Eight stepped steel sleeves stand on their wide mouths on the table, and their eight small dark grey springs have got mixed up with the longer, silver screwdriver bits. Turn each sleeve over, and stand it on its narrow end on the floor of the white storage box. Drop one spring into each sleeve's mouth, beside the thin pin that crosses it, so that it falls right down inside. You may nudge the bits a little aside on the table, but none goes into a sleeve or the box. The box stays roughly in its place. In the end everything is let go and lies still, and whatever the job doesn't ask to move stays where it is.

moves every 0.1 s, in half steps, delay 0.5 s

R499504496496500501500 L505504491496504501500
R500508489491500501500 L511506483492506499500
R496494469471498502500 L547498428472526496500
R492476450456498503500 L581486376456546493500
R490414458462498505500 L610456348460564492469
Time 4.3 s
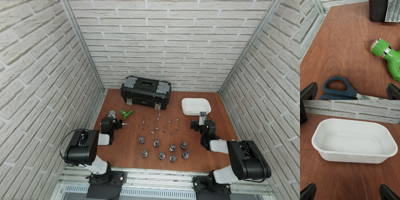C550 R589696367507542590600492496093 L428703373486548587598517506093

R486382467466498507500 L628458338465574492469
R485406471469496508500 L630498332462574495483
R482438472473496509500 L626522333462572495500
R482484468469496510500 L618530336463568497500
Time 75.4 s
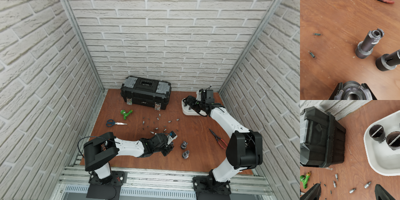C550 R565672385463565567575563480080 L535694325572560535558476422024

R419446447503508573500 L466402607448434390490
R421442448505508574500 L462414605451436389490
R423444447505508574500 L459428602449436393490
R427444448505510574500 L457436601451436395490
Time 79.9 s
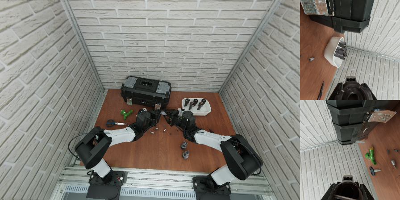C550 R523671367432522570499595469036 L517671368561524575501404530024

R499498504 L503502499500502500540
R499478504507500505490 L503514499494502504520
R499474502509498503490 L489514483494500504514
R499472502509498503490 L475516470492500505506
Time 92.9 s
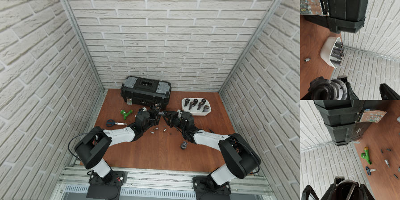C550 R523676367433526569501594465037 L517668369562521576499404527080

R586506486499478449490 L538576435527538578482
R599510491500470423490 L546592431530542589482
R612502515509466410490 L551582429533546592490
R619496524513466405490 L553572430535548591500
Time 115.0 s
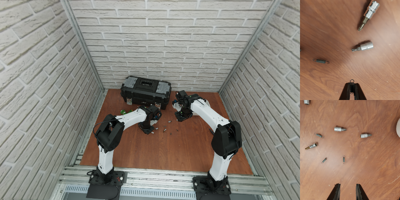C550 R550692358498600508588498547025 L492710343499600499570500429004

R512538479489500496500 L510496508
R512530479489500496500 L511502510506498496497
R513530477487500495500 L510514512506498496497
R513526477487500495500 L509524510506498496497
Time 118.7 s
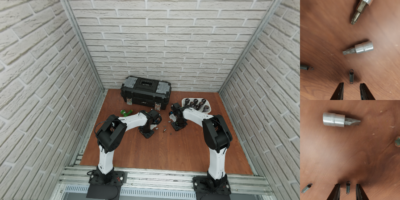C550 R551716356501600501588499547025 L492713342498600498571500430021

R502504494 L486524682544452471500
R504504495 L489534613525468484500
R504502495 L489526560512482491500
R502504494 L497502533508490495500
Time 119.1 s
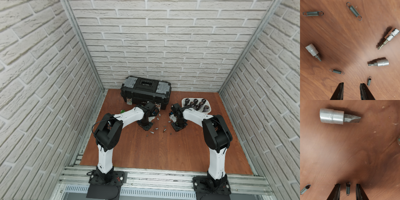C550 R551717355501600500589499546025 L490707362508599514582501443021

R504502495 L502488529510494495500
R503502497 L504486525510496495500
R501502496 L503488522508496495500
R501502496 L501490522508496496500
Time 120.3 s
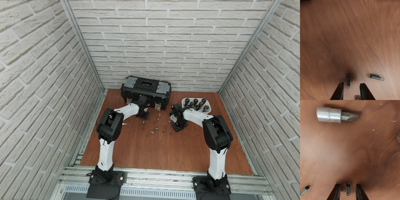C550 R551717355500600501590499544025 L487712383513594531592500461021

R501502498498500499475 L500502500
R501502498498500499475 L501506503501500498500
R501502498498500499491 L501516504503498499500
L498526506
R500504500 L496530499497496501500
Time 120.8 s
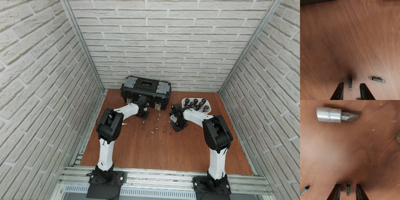C550 R551717355500600501590499544025 L487712383513594532592500462021

R500506500 L491536488495498502500
R505484491494500498497 L491534484492498504500
R509464482491500497497 L491528484492500504500
R511422474487500495497 L494522487495500502500
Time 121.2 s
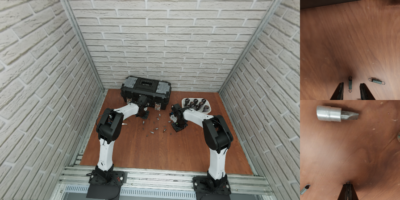C550 R551717355500600501590499544004 L487712385514593534593500462021

R510380478489500496497 L494522487495500502500
R521336518504514501497 L494522487495500502500
R539310546516530508497 L492522487495500502500
R574318590533556516497 L494520487495500502500
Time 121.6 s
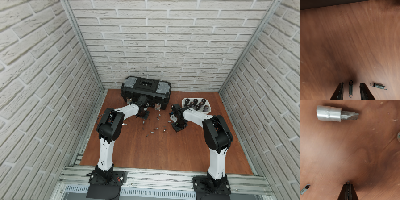C550 R552717353501600499590500544004 L487714385514593534593500463021

R598338618542574519497 L496514492
R613386634547582523497 L499506497
R616420644551584525497
R615450641547584523497
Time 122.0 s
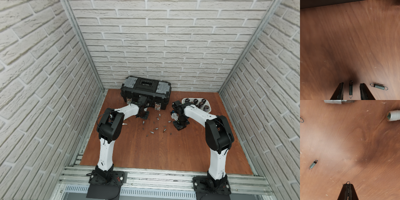C550 R555701355502600496592500540004 L487715384513593534593500463021

R616462650549584524497
R618468657549586522497
R622468657551588523497
R622472657552586521497
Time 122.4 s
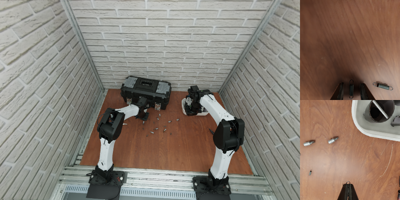C550 R575684373497599516600504499004 L486716383513594532593500463021

R623478655553584517497
R593486620543560511497
R564490587532538505497
R532478552521518501497
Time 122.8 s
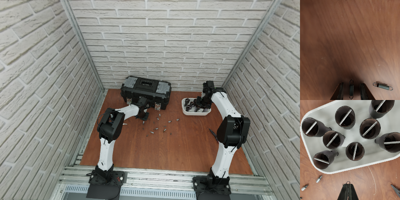C550 R596684392500594533589515457004 L486716383513594532593500463021

R516462540518506496497
R509454535518502496497
R508456531517502495497
R509466535519502494497
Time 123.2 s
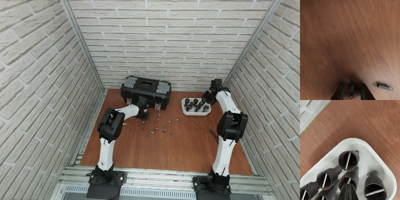C550 R612690407506589544568529432004 L486716383513594532593500463021

R511474540522502493497
R510488538519502494497
R509502529515502495497
R507500522512502496497
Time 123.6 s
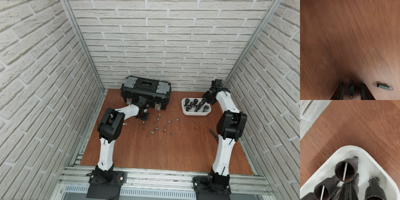C550 R613690408507589545566530431004 L486716383513594532593500463021

R507492517510500495497
R506480519512500496497
R507474522512500496497
R505474521512500496497
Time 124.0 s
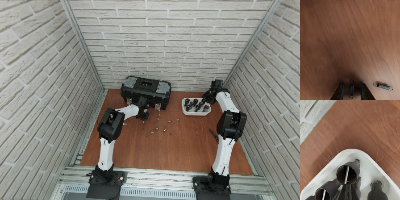C550 R613692410507588548566532432004 L486716383513594532593500463021

R506474519510500495497
R506474519510500495497
R506474519510500495497
R506474519510500495497
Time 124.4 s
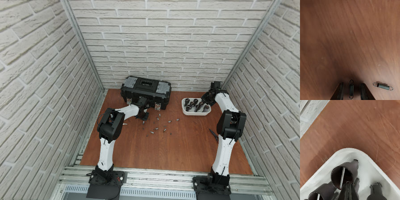C550 R613694410507588547566532432004 L486716383513594532593500463021

R507476517510500495497
R505478517510500497497
R504480512507500498497
R502482507
R501488503
R499498497
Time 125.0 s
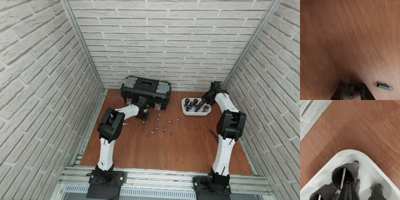C550 R614694410508587549566532432004 L486716383513594532593500463021

hold
hold
hold
hold
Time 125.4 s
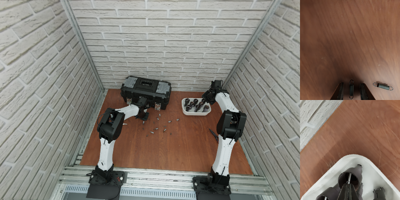C550 R614691412509585552566534433004 L486716383513594532593500463021

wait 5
R499500497500500500514
R499500497500500500513
R499500497500500500510
R499500497
R499484491496500501500
R498468487493500502500
R489452483494498500500
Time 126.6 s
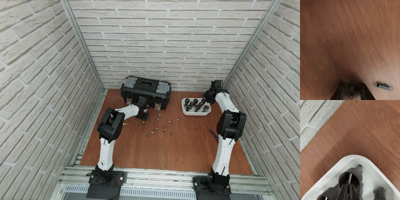C550 R614691412509585552566534433016 L486716383513594532593500463021

R482442485497494497500
R442464449489484496500
R409474421481476493500
R372480390472468494508
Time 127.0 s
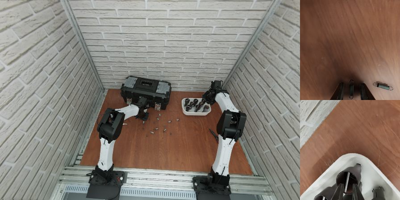C550 R614692411508587549566532432016 L486716383513594532593500463021

R354486380468464495508
R355498371464464493505
R363508366462466493500
R369510362460468492500
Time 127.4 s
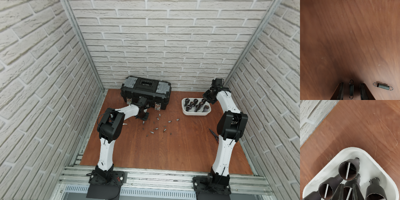C550 R606686403507589544570527434017 L486716383513594532593500463021

R370506360460468494500
R370510364462470493500
R369516368464472493500
R366546375466472494500
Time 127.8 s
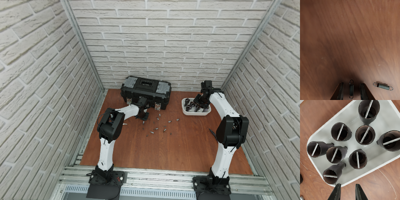C550 R584684387501594533582518445023 L486716383513594532593500463021

R364572383469474497500
R386600408477478498500
R408616437485484501500
R446620474491492501500
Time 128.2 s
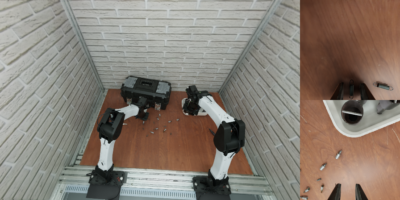C550 R561684368498598518592508462023 L486716383513594532593500463021

R472620496
R492598493491502497500
R502570484489502496500
R501542485491504497500
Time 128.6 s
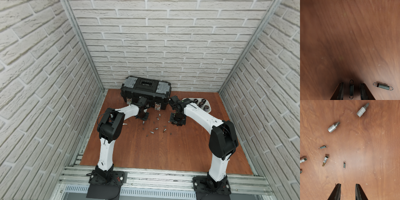C550 R541696351499600505598503478023 L486716383513594532593500463021

R502530488491504497500
R500524487491504497500
R502524488491502497500
R502524488491502497500
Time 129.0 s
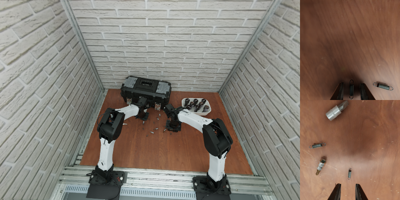C550 R539709349499600503598501480023 L486716383513594532593500463021

R503524486491502497500
R502522488491502497500
R502516490492502497500
R500508494
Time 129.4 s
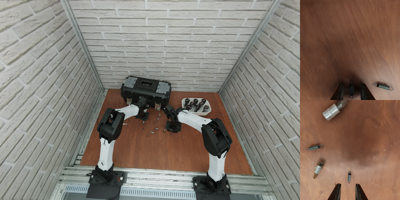C550 R539711349499600503598501479023 L486716383513594532593500463021

hold
hold
hold
hold
hold
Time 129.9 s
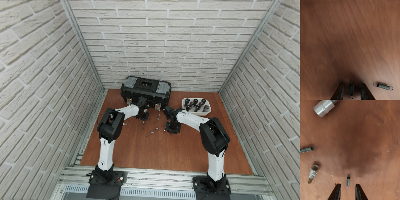C550 R539713348500600500598500478023 L486716383513594532593500463021

R498502499
R497504501502500501500
R495514502
R495526502
R497526497
R500524494498500499500
R501512498
R497506501
R497504503
R497504503
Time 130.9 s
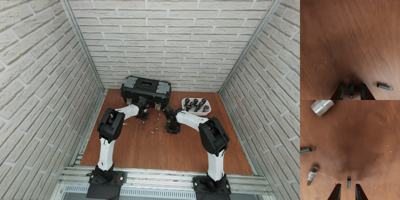C550 R539715348500600499597499478023 L486716383513594532593500463021

R497504503
R499504504
R497504503
R499504502
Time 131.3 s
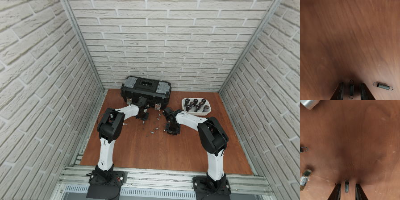C550 R539716347501600498597499478023 L486716383513594532593500463021

hold
hold
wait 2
R501500498500498500477 L500500500500500500479
R501500498500498500477 L500500500500500500479
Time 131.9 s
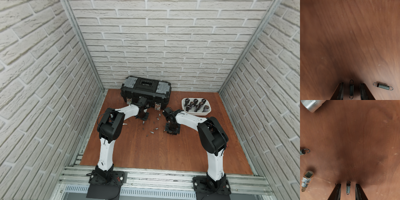C550 R539717348500600499597500478023 L486716383513594532593500463021

R501500498500498500491 L500500500500500500492
L498502499
R501502498 L498504499
L500504500
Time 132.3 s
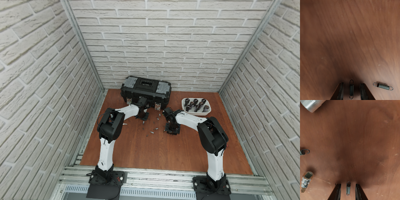C550 R539717348500600499597499478009 L486716383513594532593500463008

R506482489497500497497 L496490492495500502496
R513462481491500495497 L493476485492500504496
R515420476489500494497 L497450484492500504497
R516378472490500492497 L503426486497498501497
R528336510503506499497 L539416469505492498497
R545310542514512503497 L570414448510488495497
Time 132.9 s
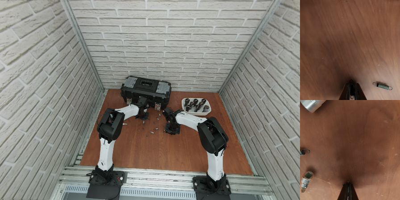C550 R539717347501600499597499478004 L486716383512594531593500463004

R576322591527524508497 L606434413510488495497
R608344626535536510497 L629460383506490496497
R624394645539542510497 L625488371501490496497
R626430652541542510497 L615500376501490498497
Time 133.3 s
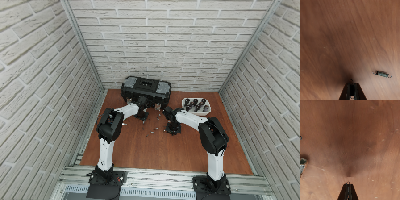C550 R540708345504600493597495478004 L485711380510596528594500465004

R623462648538542507497 L587516412503492497497
R622480652538542507497 L566528445506496494497
R623484655539544510497 L532538477505498498497
R624476657541546510497 L510542495502498501497
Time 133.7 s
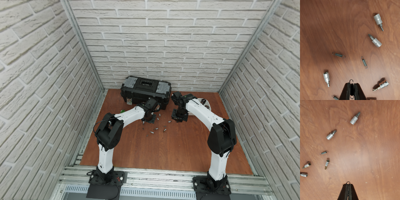C550 R553684364496599510592507460004 L505703364512594531593500464004

R623480661545546512497 L504532501
R620488662545546510497 L503528499
R593500625535536508497 L501522498
R569504591526526505497 L503518499
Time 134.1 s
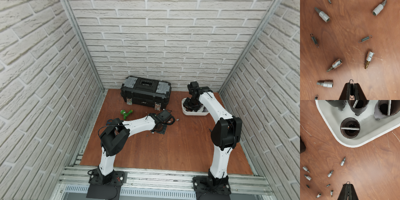C550 R574683384497597524580517442004 L517706350514594531593498463004

R537492551518514502497 L508524503
R518474534515508501497 L511532506502498501497
R509464527515506501497 L507542505
R510466525515504501497 L502548501
